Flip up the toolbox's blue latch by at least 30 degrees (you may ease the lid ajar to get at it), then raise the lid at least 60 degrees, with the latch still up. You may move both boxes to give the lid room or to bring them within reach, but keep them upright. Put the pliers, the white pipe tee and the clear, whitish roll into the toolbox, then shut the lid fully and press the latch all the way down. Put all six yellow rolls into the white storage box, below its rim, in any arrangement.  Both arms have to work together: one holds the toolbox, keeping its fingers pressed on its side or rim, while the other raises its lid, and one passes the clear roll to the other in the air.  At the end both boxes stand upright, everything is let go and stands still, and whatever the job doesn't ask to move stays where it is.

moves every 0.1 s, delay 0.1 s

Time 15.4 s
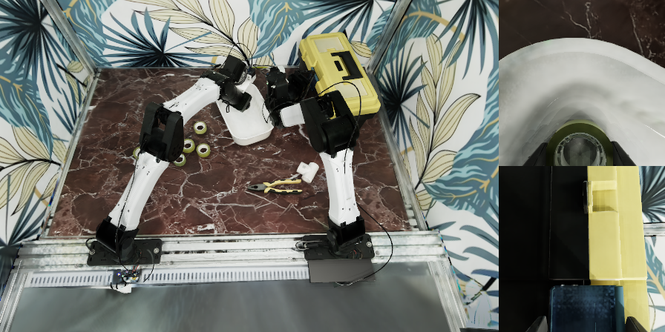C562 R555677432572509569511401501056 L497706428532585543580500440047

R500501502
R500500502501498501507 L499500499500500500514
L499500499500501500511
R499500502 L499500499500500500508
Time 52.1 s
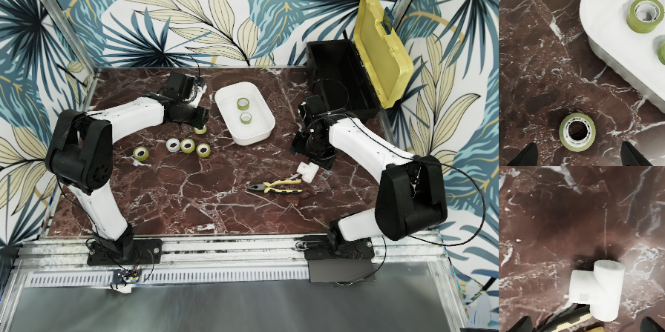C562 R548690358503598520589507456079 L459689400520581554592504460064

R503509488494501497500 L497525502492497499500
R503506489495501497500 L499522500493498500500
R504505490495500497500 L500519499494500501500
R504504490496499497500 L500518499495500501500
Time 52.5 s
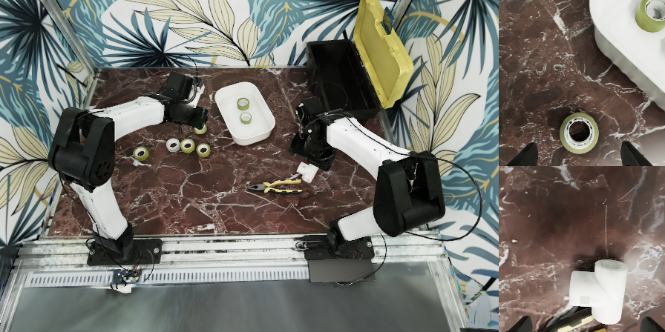C562 R548691358503598519588506454079 L458691400520583553593501464064

R504503490496499497500 L500518499495501501500
R504503490496499497500 L500518499495501502500
R504503490496499497500 L500516499495501502500
R504503491497499498500 L499510499497501501500
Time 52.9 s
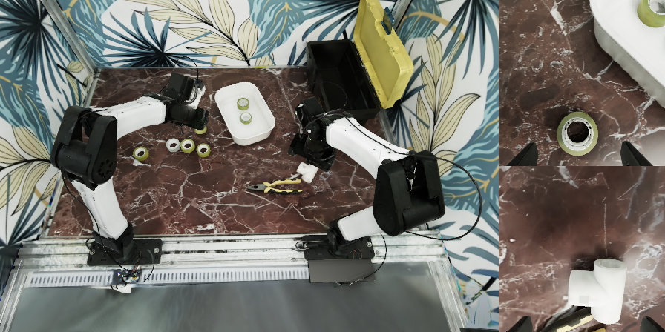C562 R548692358504598518589505454079 L458694400520584550593500464064

R503502494 L499503500
R502500497
hold
R500498501
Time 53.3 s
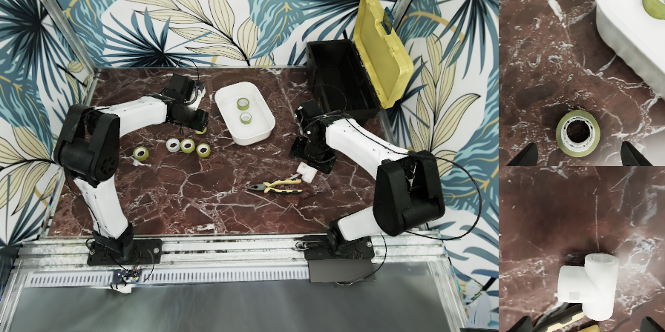C562 R549693356506599515589502454079 L458696400520585549593499464064

R500498501
R500498502
R500498502
R500498502
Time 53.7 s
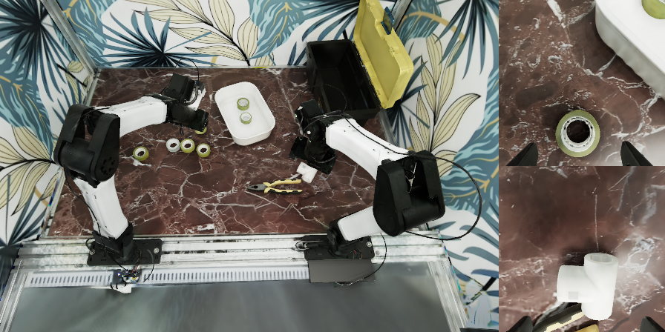C562 R549693355506599515589502454079 L458696400520585549593500463064

R500498502
R499498501
R499499501
hold
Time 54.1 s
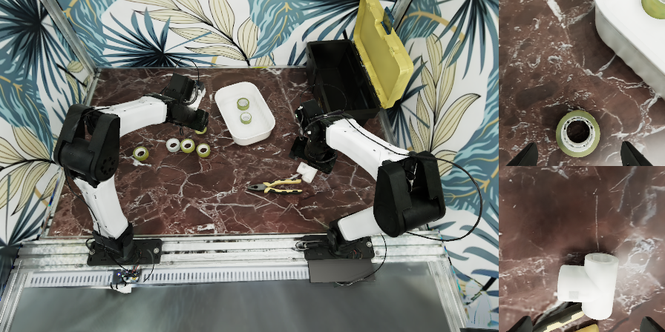C562 R549692356505599515589502454079 L458696400520585549593500463064

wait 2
R500511501500502500500 L501509502
R501521502500504500500 L501517503
R502528501500505500500 L501522504
R502528501499505500500 L501522504
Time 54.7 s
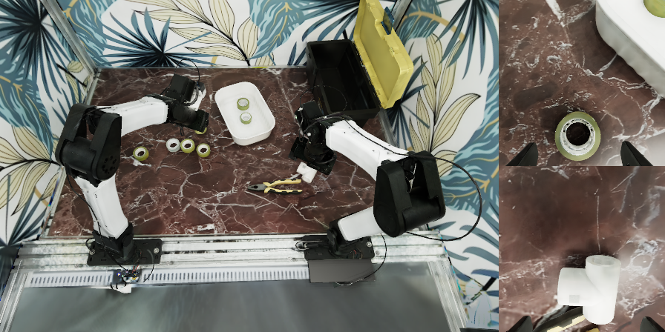C562 R549695355505599515589502454079 L458698401520585548593500463064

R500521503500504500500 L500517503
R500517505501504500500 L499516501
R500516503501503500500 L499516499
R501516501 L498517497
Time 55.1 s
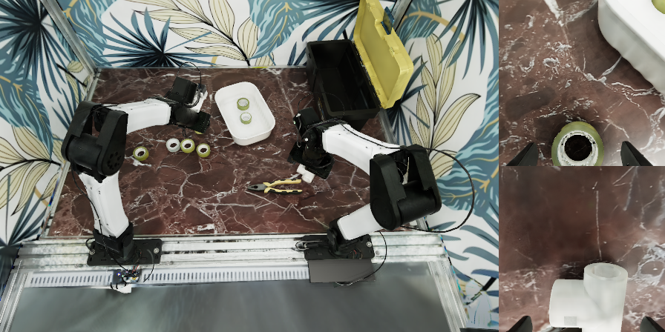C562 R549700356506599515588503452079 L459701402520585549593500463064

R501516500 L498517497
R501515501 L498516497
R501515500 L498515497
R501514500 L498514496
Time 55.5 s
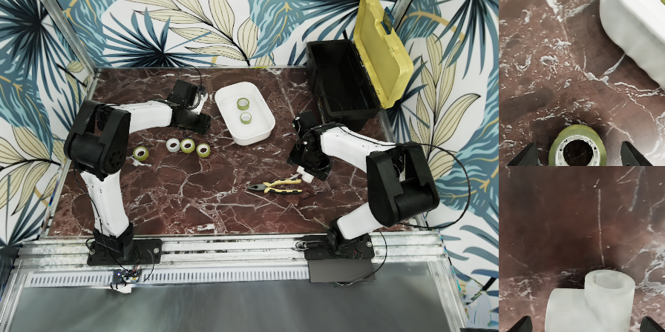C562 R549703356505599516587503451079 L459704402520585549593500463064

R502511499 L498513496
R502508499 L498511496
R502506499 L498510496
R502506498 L498510495
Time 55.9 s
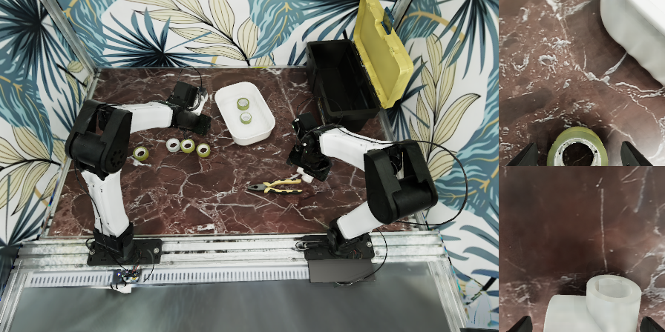C562 R549705356505599516587503451079 L459705403520585549593500463064

R502506498 L498510495
R502506498 L498508496
R502506498 L499504498
R502504498
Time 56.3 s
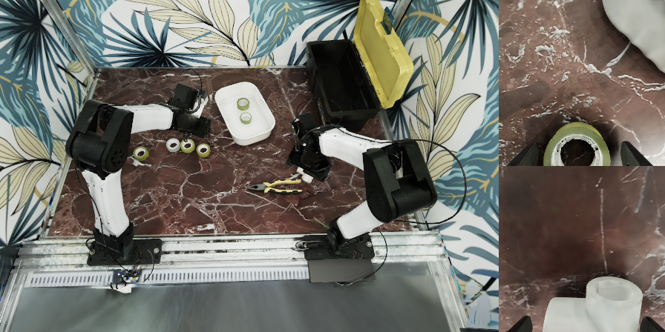C562 R549706356506599516587503451079 L459707401520585548593500463064

R501502499
hold
hold
R500500499500500500468 L499500500500499500468
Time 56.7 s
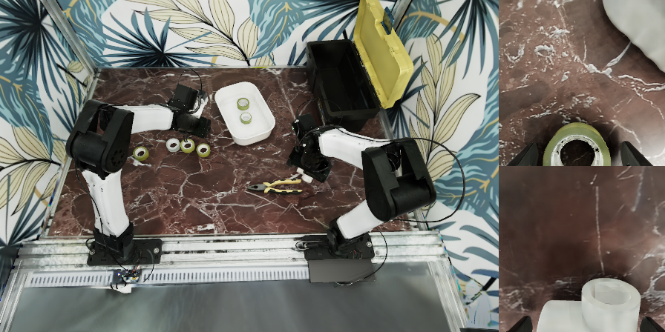C562 R549706356506599515587502450079 L459707401520585549593500463064

R500500499500500500468 L499500500500499500468
R500500500500500500482 L500500500500499500483
R500500500500500500489 L500499500500499500489
R500500500500500500489 L500499500500499500489
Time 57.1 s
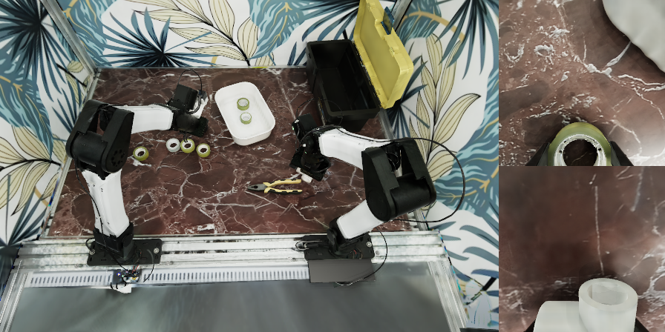C562 R549707356506599515587502450058 L459707401520585549593500463044

R500500500500500500489 L500500500500500500489
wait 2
R501476500500496501490 L501486501
R502453501501493501490 L501472501
R507432507502488501490 L504460503501501500490
R510422514504485502490 L507448506
R518429518501485501490 L513441511504503499490
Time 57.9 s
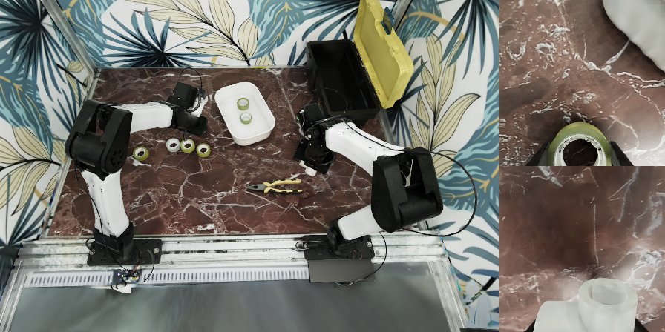C562 R551694359505598519588504454058 L458704401519586547593500463044

R523438519498486499490 L517441512503504499490
R521452521497488499490 L518452510502505499490
R517463523497489500490 L519463505501506500490
R515471522497490500490 L518472503499506501490
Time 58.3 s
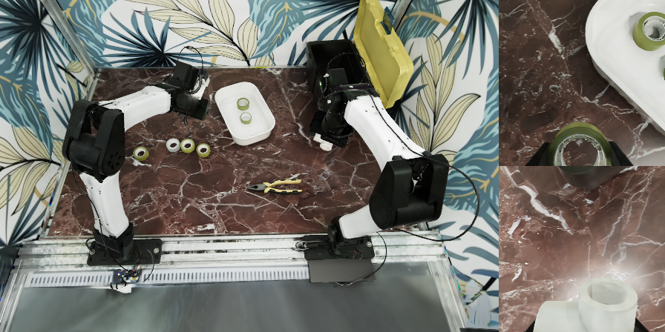C562 R559675369505597522592504460058 L462689407521584551592500462044

R509479515497492501490 L514483501498505501490
R508479520499492501490 L517487503498505501490
R510480525500492501490 L518491504498506501490
R514477534501493501490 L522490506498507501490
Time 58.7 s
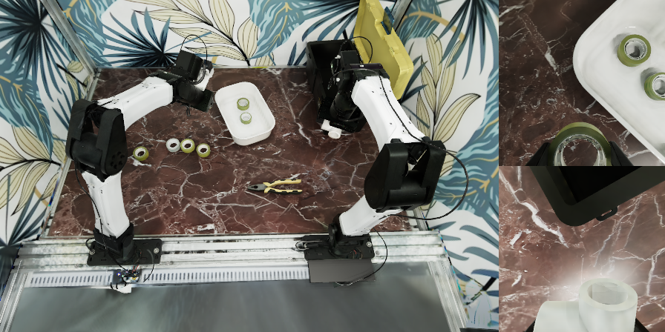C562 R564669375505598519593502464058 L466683410522583551591500459044

R510481527502494502490 L518490505499506501490
R509484527502493502490 L519491505499506501490
R509486528501492501490 L521494506499506501490
R513486537501491501490 L526495509499507501490
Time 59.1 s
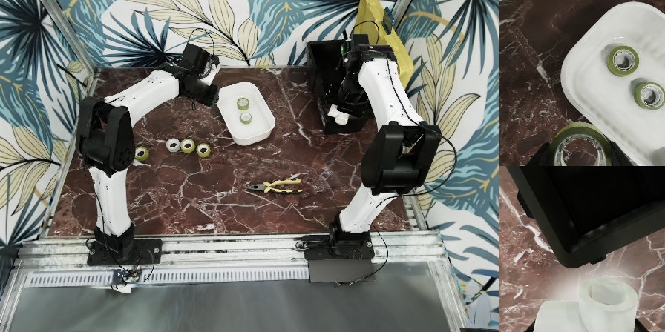C562 R569665385505598520594501467058 L471680413524583550590500456044

R509489530502492501490 L521496505499506501490
R509493529501491501490 L521499505499506501490
R510496529501491501490 L520502505499506501490
R513497539502490501490 L524503509499506500490
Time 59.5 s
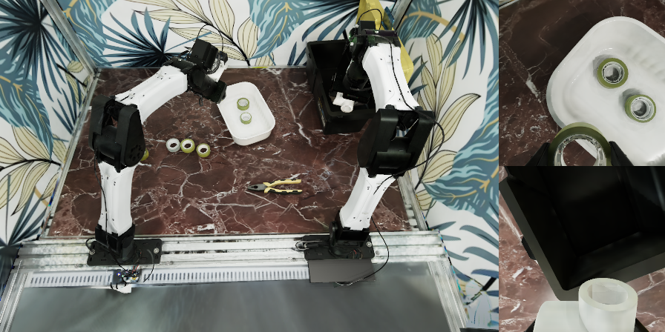C562 R574664396506598520596500472058 L477680416525584549588501453044

R510499530502492502490 L520503505499506500490
R508505527501490502490 L520505505499506500490
R507510526501489501490 L521506505499506501490
R509515533502487501490 L525507509500506500490
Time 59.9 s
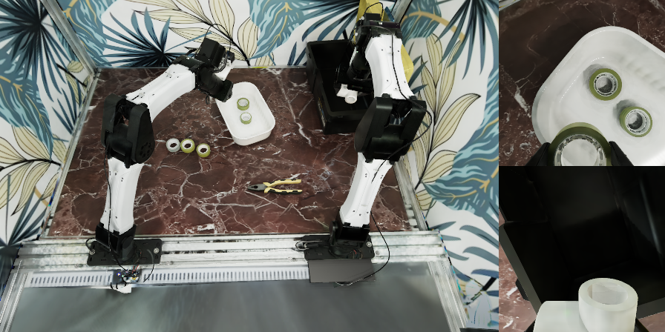C562 R579666406505598520597500477058 L482683420527584547587501450044

R507512527502489501490 L521506505499506500490
R505517523503489501490 L519510503499506501490
R503521520504488501490 L517511504499505501490
R504529522504487501490 L520514507500505501490
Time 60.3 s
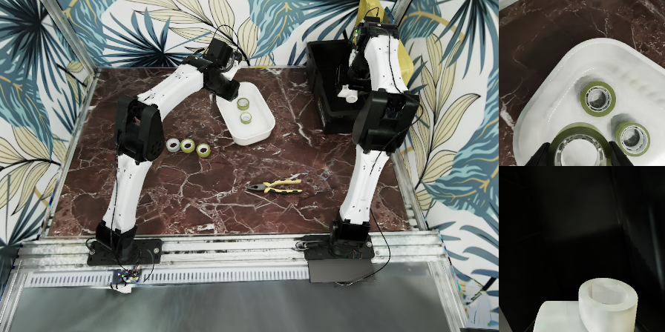C562 R582673412504598518599498485058 L487686423528584546585501447044

R502527518503489502490 L517511503499505500490
R501533513502489502490 L516514502499505501490
R499534509503489502490 L515514503499505501490
R498536508504488502490 L517514506500505500490
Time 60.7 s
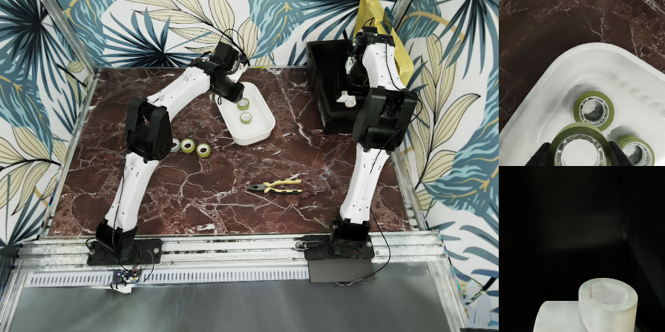C562 R584684414503599517600498494058 L490691425529585545584501446044

R498525510505490502490 L514513503500505500490
R498517512507491501490 L512513500499505500490
R497514512507491501490 L512509500499504500490
R496515509505492502490 L512507502500504500490
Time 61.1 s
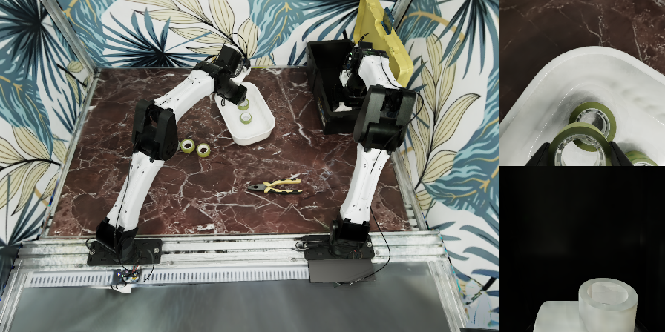C562 R584695413502599516600498501058 L493696427529585544583501444044

R496511508505492502490 L511507500500504500490
R497508509505493502490 L509507498499504500490
R497508507504494502490 L509506498500504500490
R496506507504495502490 L509504499500504500490
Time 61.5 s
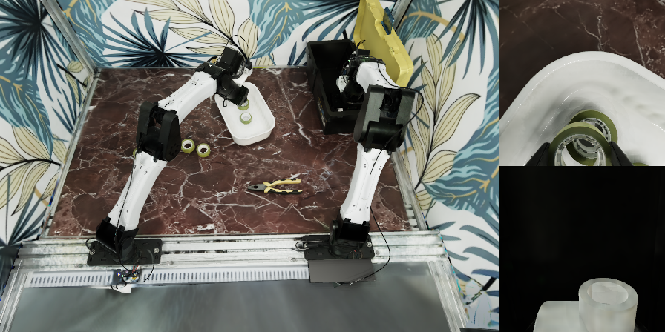C562 R584701413502599517600497506058 L494699429529585544582501443044

R496507506503495503490 L509504499500504500490
R496507505503495503490 L510504499500504500490
R496507505502495503490 L509504498500503500490
R496506505502496503490 L508503497500503500490
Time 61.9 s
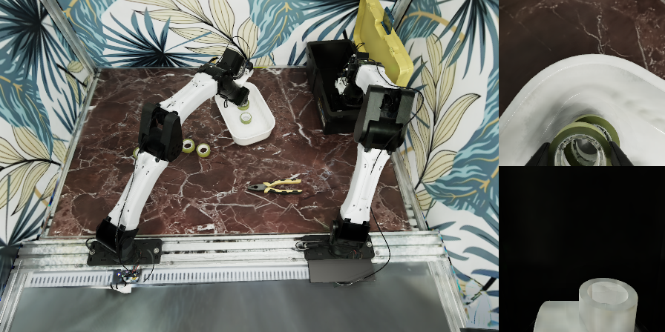C562 R584703413501598517600497509058 L495701429530585544582501443044

R495504505502497503490 L508501497500503500490
R495503505502497503490 L507500497500503500490
R495502504502497503490 L507500498
R495502504502497503490 L506500498
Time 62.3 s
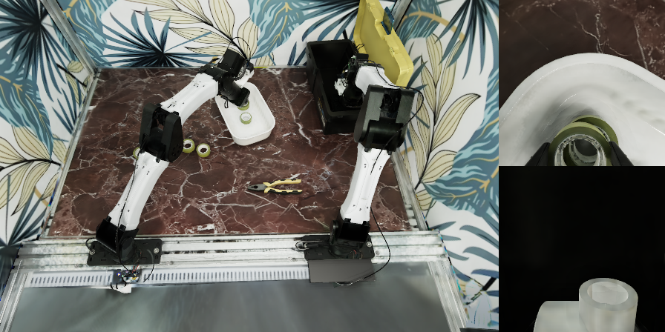C562 R584704413501598518599497510058 L495701429530585543582501443044

R495502504501498503490 L507500497
R496501503501498502490 L505500496
R497500503 L504500497
R499499503 L502500499
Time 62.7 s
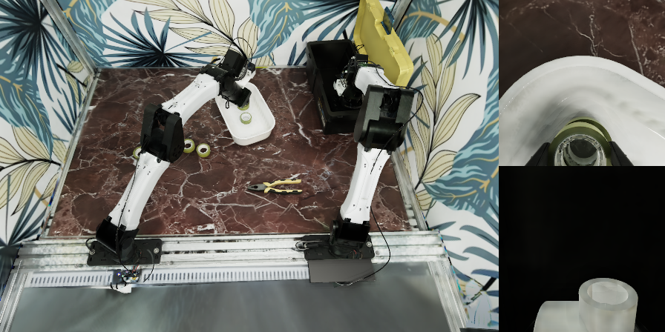C562 R583705414499598518599499512058 L496701429530585543581501441044

R499498502
R500498502
R500498502
R500498502
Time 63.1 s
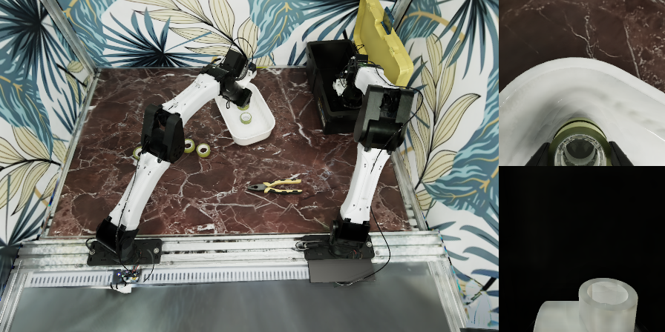C562 R583705414498598519599499512058 L497701428531585543580501440044

R500498502
R500498502
R501498501
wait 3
R500499500500500500514 L500500500500500500514
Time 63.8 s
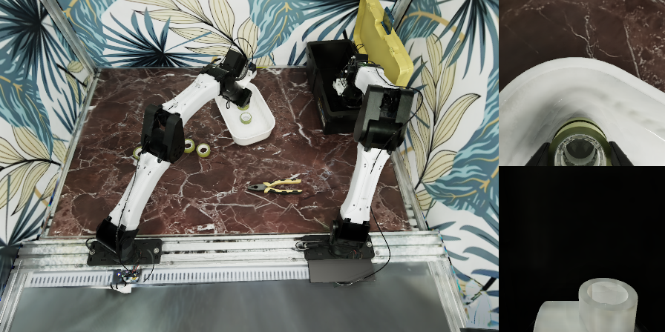C562 R583704414498598519599499512058 L497701428531585543580501440044

R500499500500500500511 L500500500500500500511
R500500500500500500508 L500500500500500500508
hold
hold
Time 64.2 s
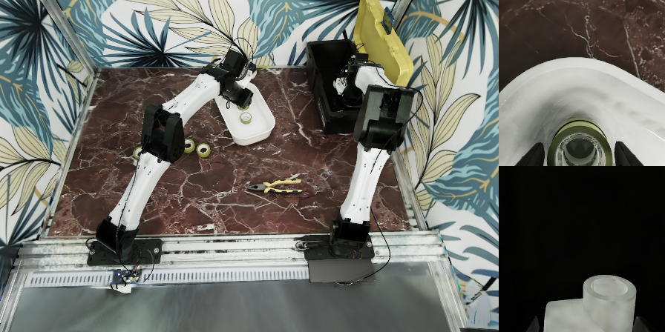C562 R583704415498598520599499512069 L497701428531585543580501440055

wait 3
R500478498 L498488498500502500500
R500455497 L497476495501504500500
R500441496501499500500 L496470493502506500500
R499438492502498500500 L497465493503508500500
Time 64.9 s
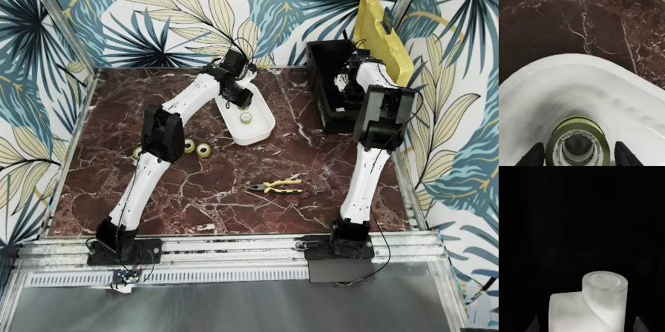C562 R583698416498598520599499512069 L497701427531586541579501439055

R497442485501497500500 L497458493504508500500
R497456486 L497459495505506499500
R495457484501497501500 L496458496505507498500
R493455481502496501500 L496459495505509498500
